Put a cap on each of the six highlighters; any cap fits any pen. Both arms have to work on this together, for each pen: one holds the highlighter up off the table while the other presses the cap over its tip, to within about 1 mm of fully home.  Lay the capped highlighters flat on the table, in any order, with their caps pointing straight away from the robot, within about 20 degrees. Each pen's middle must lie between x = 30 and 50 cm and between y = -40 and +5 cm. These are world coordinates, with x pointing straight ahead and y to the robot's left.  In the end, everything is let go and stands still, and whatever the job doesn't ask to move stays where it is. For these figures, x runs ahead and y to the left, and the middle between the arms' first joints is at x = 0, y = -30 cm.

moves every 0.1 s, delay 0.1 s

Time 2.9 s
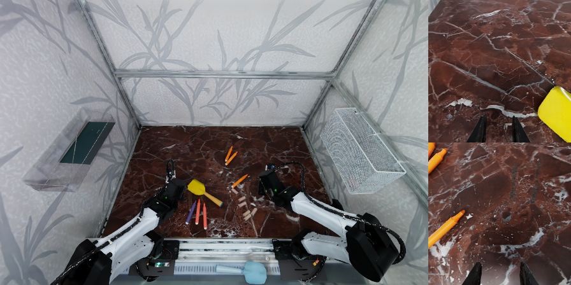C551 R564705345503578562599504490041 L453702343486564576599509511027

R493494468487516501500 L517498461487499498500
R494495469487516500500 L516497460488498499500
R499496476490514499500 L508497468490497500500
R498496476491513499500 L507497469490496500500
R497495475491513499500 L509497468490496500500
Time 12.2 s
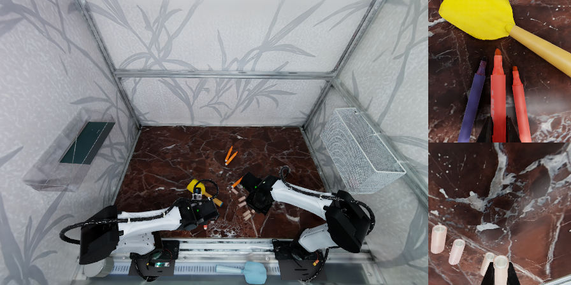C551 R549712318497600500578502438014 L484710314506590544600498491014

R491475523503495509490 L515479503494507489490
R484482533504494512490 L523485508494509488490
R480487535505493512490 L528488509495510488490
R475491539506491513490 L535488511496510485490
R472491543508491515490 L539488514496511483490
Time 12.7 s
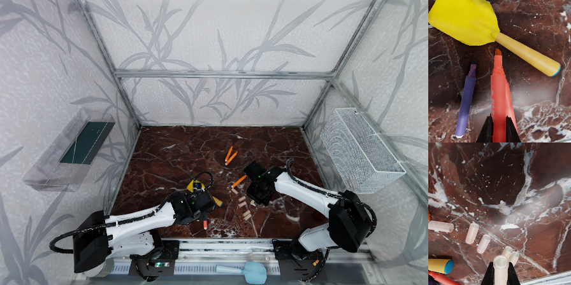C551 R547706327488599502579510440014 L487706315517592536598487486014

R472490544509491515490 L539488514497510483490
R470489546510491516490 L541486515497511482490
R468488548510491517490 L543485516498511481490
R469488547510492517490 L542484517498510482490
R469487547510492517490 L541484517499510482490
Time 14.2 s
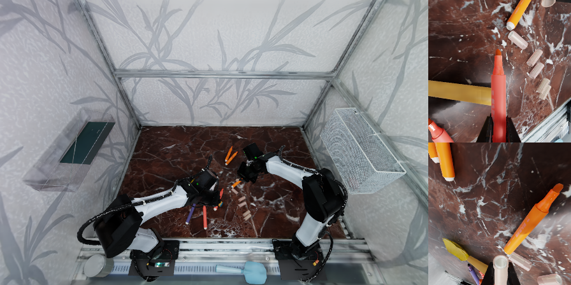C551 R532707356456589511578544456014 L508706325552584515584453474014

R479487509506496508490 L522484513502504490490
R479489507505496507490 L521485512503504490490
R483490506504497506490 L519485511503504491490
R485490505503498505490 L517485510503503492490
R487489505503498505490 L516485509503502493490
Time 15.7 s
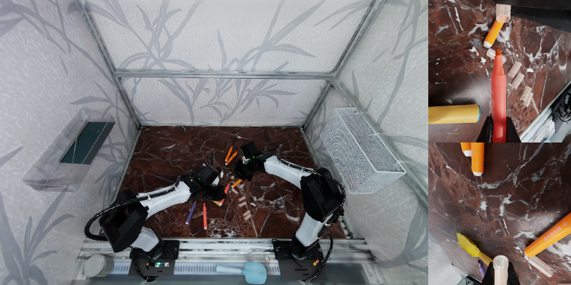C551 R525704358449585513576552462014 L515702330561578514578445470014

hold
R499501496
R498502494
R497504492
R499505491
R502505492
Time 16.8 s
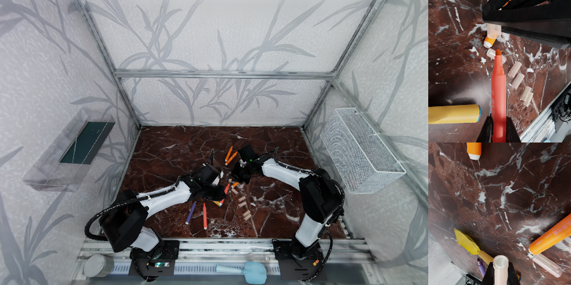C551 R522706355448584512576553462014 L515703330561578514578445470014

R506499498
R506500497
R506500497
R504499498
R502499500
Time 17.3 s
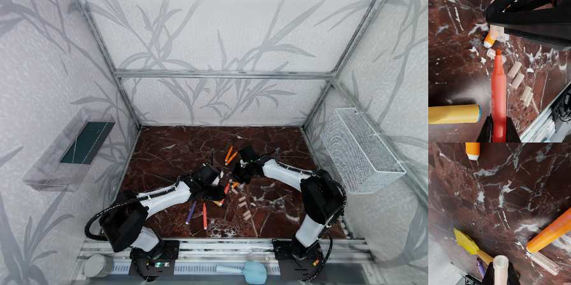C551 R523705354448585513576552462014 L515703330561578514578445470014

hold
hold
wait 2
R500500498
R499500498
R499500497
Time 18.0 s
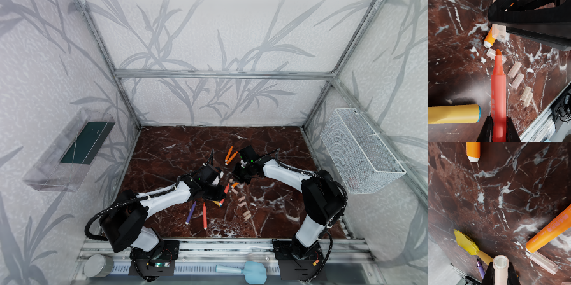C551 R523705354449585514576552462014 L515703330561578514578445470014

R499499497
R499499497
R499498498
R498498498
R498498498
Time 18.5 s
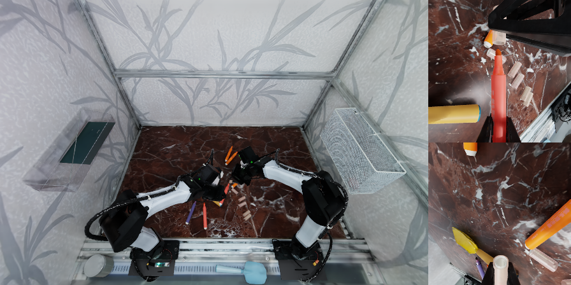C551 R523705353449585513576552461014 L515703330561578514578445470014

R497499495
R497499493
R496499489
R495500485
R495501482
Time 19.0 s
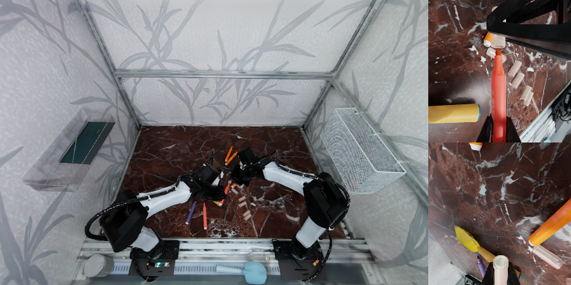C551 R521704351448584515576553462014 L515703329561578514578445470014

R494500481
R493501475494497501490 L503491512505498497490
R491502469490494503490 L504485522509495496490
R489501466488492504490 L506481527511494495490
R487502460486490505490 L507477533514493494490
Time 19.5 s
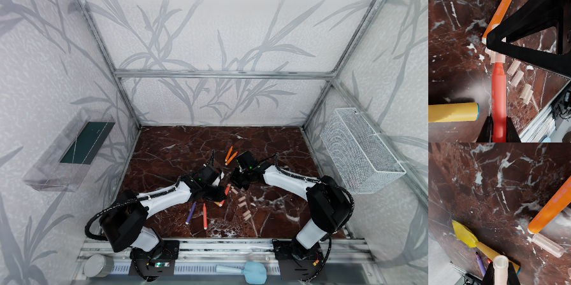C551 R521704347449585515575552461014 L515703329561578513577445469014

R486502455484488505490 L508473538516492493490
R485502452483487506490 L509471542517490492490
R489504455483488504490 L510469543518490491490
R489504453482488504490 L511467545519490491490
R488504450481487505490 L511465547520490490490
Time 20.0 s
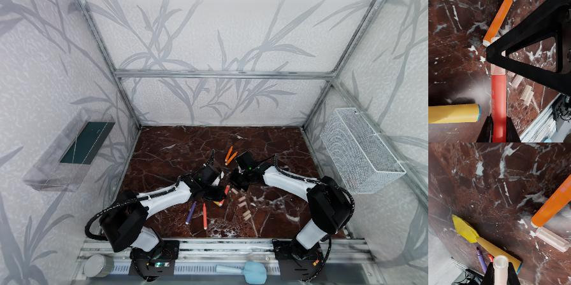C551 R519704345447584513575553461014 L515703329560578514578446469014

R487504448480487505490 L512464550521489490490
R487504446479486505490 L512462552522489489490
R486504443479486506490 L513460554523488489490
R486504443478485506490 L513460555524488489490
R486504443478486506490 L513460555523488489490
R485503443479485506490 L513460554523489489490
R485503444479486506490 L513460554523489489490
R485503444479486506490 L513460554523489489490
R486503444479485506490 L513460554523489489490
R486504443478485506490 L513460554523489489490
R486503443478485506490 L513460554523488489490
R485503444479485506490 L513460554523489489490
R489503457484489504490 L510469542518491491490
R493502471489493502490 L508478530512494493490
R497502483494496500490 L505487518507496496490
R500502495499499498490 L503496506501499498490
R502502501501501498490 L501500501499500499490
R502502500500500498525 L501499501
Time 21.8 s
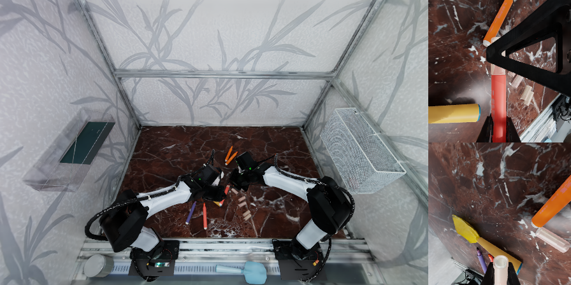C551 R519704345447584513575553461014 L515703329560579514578446469014

R501502500500500498525 L501499502
R501502499500500499520 L501499502
L501500502
hold
hold
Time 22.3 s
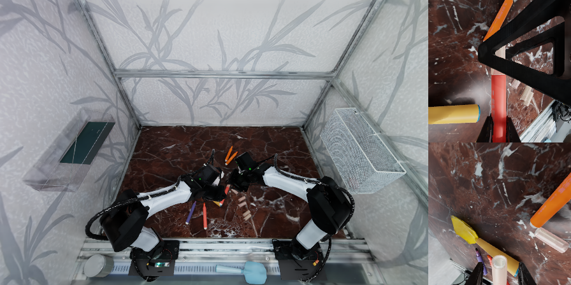C551 R519704345448584514576553461038 L515703330560579514578446469014

R508491503 L493501506501497503490
R515482505 L486503510503495507490
R514483505 L480507520504492512490
R508485505 L475512528505489517490
R504492502 L470516535505487521490
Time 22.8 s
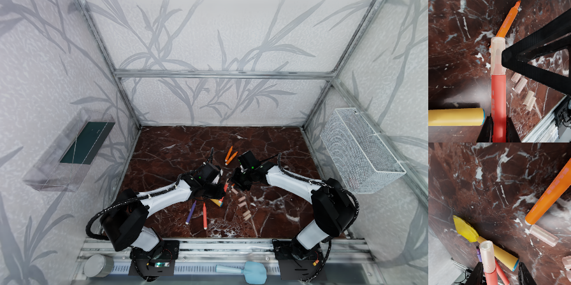C551 R522701345449585514576552461038 L513702334557580519581449471014

R500495502 L469518535505488522490
R499494504 L469518534505488523490
R498493504 L468517533506489523490
R498494504 L467517533506489523490
R498496503 L466517533506489524490
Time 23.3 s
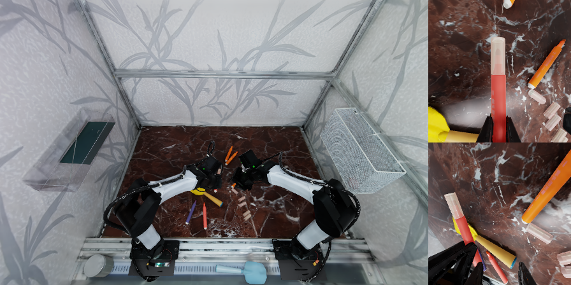C551 R523700345449585514576552461038 L506707349534588533594470483014

L468519530505489523490
L471520525505490522490
L475521516504492519490
L478521509503493516490
L483518504502495511490
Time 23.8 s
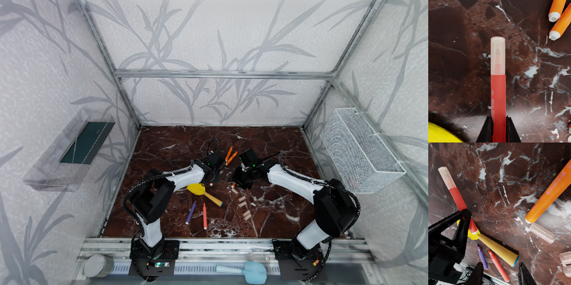C551 R523699346448584513576553462038 L499714361510590541599492494014

L488515502502497507490
L491511501501498505490
L492512498500498505490
L490514496499498505490
L490513495499498505490
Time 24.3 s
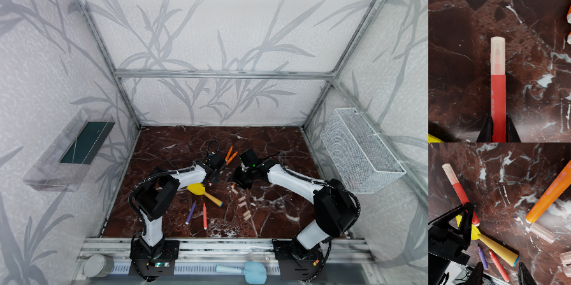C551 R523699346448584513576553462038 L498718363506590543600496496014

L490511495500499505490
L490511494499499505490
L489511493499499505529
L489512492498499505529
L488512492498499506522
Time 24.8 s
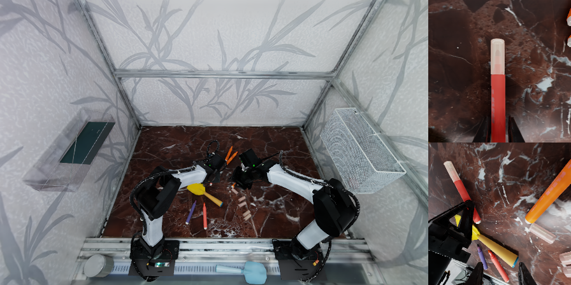C551 R523700346448585513576553462038 L498718364506589545600495496030

L488512491498499506500
L490506491498499505500
L493498493498499503500
R505498499498504496500 L495487494
R510496497496508493500 L496479493
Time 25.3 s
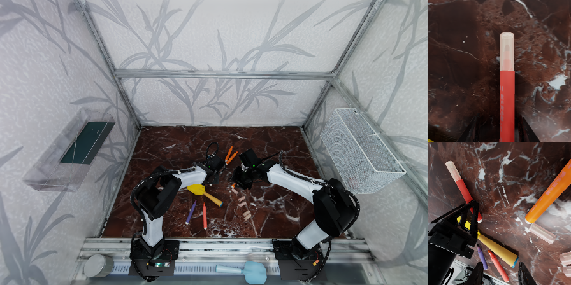C551 R523700346448585513576552462038 L496720362503590544600498497041

R514498493494512490488 L496469491
R518502488492514488488 L498460493
R520506484492515487493 L500456485
R519505482492516487500 L500459474
R517502484494515488500 L499471460501499500500
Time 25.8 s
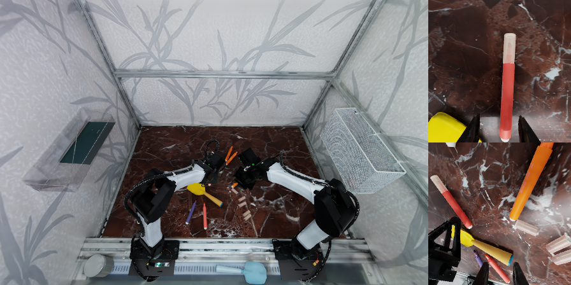C551 R527700344459590512575541448027 L495712359501590543600500498041

R515500487495513490500 L495483452
R514498489496512491500 L491492449498496501500
R511497491497509493500 L491494464499496501500
R511498490497509493500 L492492466500495500500
R512500489497509492500 L493492463500495500500
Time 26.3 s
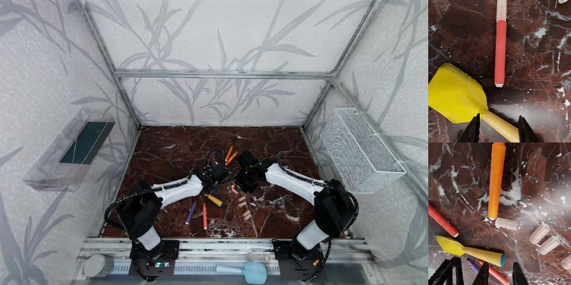C551 R530702341469595510571530436027 L495708344501590543600500497041

R513501488497510491500 L492493454500496500500
R511500490498508492500 L492493465500496500500
R511501490497508492500 L490493465500495501500
R512502490497509492500 L490494463500495501500
R513504488496510490500 L488495455500495502500
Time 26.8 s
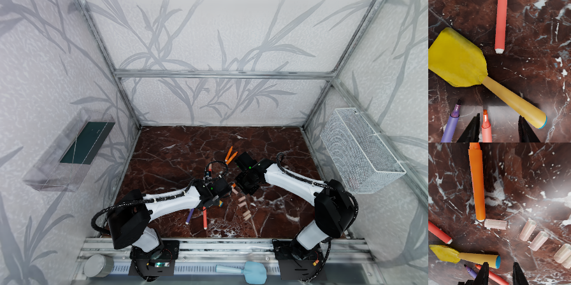C551 R533702338476597509567523429027 L495707330501590543600499499041

R512504489497508491500 L489495466500496501500
R512506490496509491500 L487495468500495501500
R513510490495509490500 L486496467500494502500
R513511490495510489500 L486496462500495502500
R511509490496507490500 L488496472500496502500
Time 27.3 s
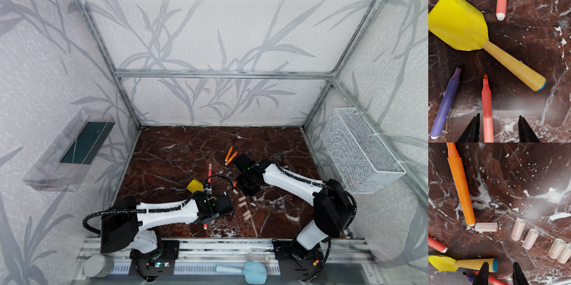C551 R535704336483598506561516422027 L496706315502590544600497500041

R510509491496507491500 L485500480500495503500
R510509493496507491500 L485503484500495503500
R510510493496508490500 L485506483500496503500
R510509493496507490500 L487505483500497503500
R510508492497506491500 L488503487500497503500
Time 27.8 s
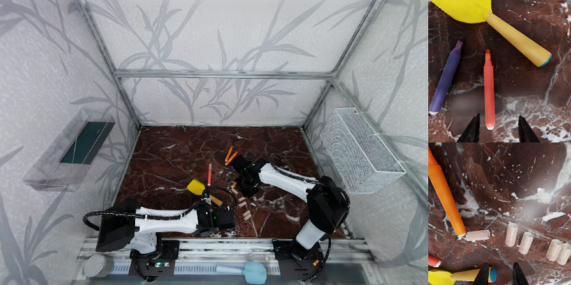C551 R535707336489599503555509417027 L495708306502590543600497503041

R509507493498505492500 L489504493501497503500
R509508493498504492500 L488506499501498503500
R509508493497504492500 L488508502501499504500
R509509493497504492500 L491508503500499503500
R509507493498503493500 L493506503
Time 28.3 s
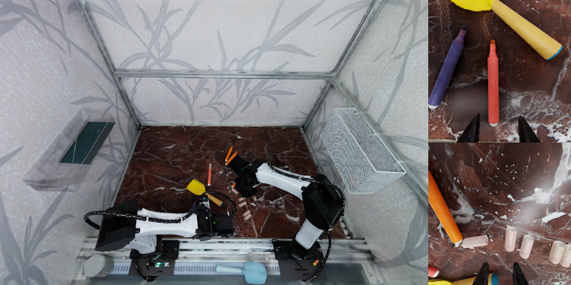C551 R535709336492600501551505414027 L494710304501590543600497505041

R509505493498502493500 L493505502500500503500
R509504493499502494500 L493503501500500503500
R509504493499501494500 L493502500500501504500
R509503493499501494500 L492501500500501504500
R509503493499501494500 L492501500500501504500
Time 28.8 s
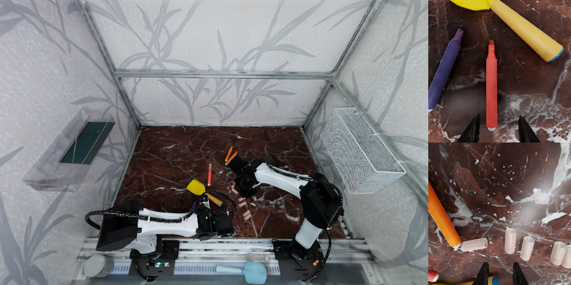C551 R536710336493600501550504413027 L494711305502590543600495506041

R508503493499501494500 L492501500500501504500
R507503494499500496500 L492501500500501504500
R506503496499500497500 L492500500500501504500
R504503497 L494500500500500503500
R503503497 L496500500
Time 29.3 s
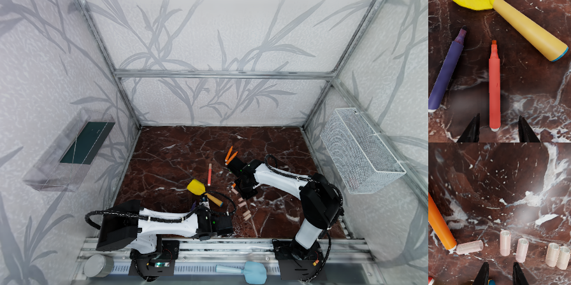C551 R537710335497600501549502413027 L493712305500590543600498505041

R502503498 L498500500
R502502498
R501502499
hold
hold
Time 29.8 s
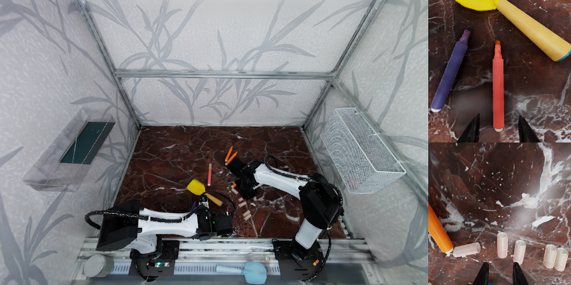C551 R538711334498600500549501413027 L492712305498590543600499505041

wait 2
R499504499 L500503502
R498507499 L500505504
R496508499 L500506505
R495508501 L503507505
R494508502 L505507504
R495506502 L506506503
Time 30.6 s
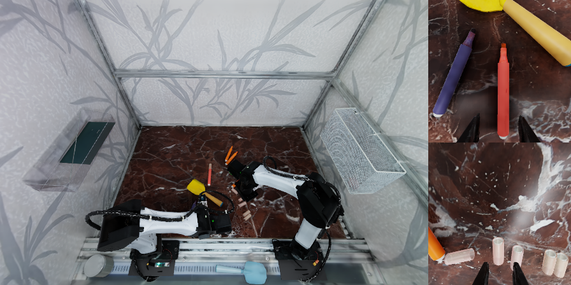C551 R538714333500600499550499413027 L490714306497590543600501507041

R495505503 L506505503
R495504503 L506504503
R495503503 L505504502
R496502502 L505503501
R496501502 L505501500
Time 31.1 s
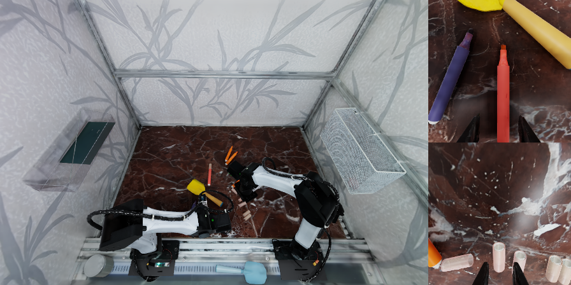C551 R538716333499600499550500413027 L490715307497590543600500506041

R496500501 L505501500
R496500501 L505501500
R496500501 L504501500
R497499501 L503500500
R498499501
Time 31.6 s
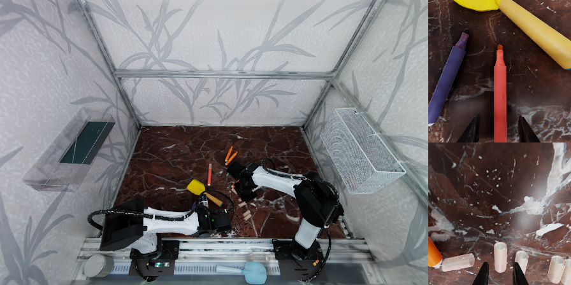C551 R537716333499600500550500413027 L491715307498590544600499506041

hold
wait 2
R499503500 L501504501
R498507501 L501508502
R499510501 L501511503
R499512500 L500511503
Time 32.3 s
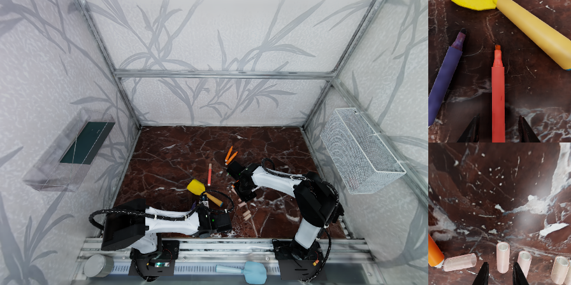C551 R537717334498600501549501413027 L492717308498590544600499505041

R500510500 L501509503
R499508500 L502507503
R499507501 L502506503
R499507500 L502506502
R500507500 L502506502
